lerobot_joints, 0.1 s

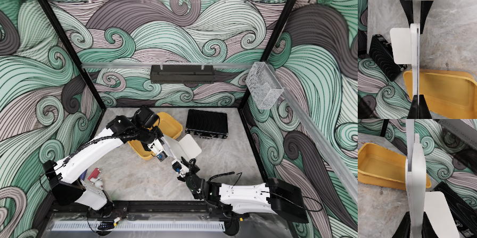R joints 75 60 15 28 50 -18, 195 -69 182, 90 40 -17, 43 -74 51, 14. L joints -46 88 95 -68 8 102, 237 26 280, 24 -45 -86, -44 74 -51, 1. Camera -127 -56 888, 64 0 -76, 0 -100 0
{"right_j1.pos": 75.0, "right_j2.pos": 60.4, "right_j3.pos": 15.0, "right_j4.pos": 28.4, "right_j5.pos": 49.9, "right_j6.pos": -18.1, "right_grip.pos": 15, "left_j1.pos": -45.8, "left_j2.pos": 88.1, "left_j3.pos": 95.3, "left_j4.pos": -67.7, "left_j5.pos": 7.9, "left_j6.pos": 101.5, "left_grip.pos": 1}

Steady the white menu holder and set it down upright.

{"right_j1.pos": 75.0, "right_j2.pos": 60.4, "right_j3.pos": 15.0, "right_j4.pos": 28.3, "right_j5.pos": 49.9, "right_j6.pos": -18.1, "right_grip.pos": 0, "left_j1.pos": -46.2, "left_j2.pos": 89.8, "left_j3.pos": 92.6, "left_j4.pos": -62.9, "left_j5.pos": 6.9, "left_j6.pos": 100.7, "left_grip.pos": 1}
